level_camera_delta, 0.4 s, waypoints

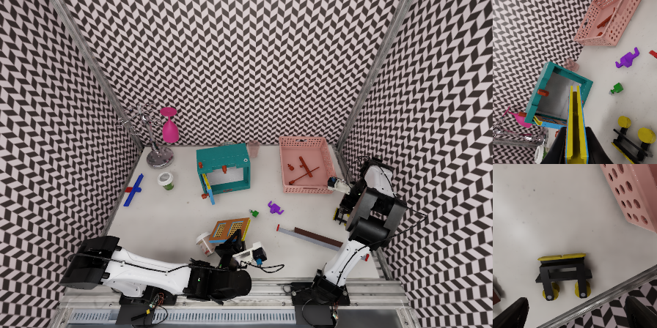R 414 794 434, -9 99 6, 57 1 82, 91. L -31 685 261, 28 20 94, 45 84 -31, 14. Camera 878, -1 77 64, 100 1 0

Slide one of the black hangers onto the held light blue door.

R503512482497488493503 L500500500500500500486
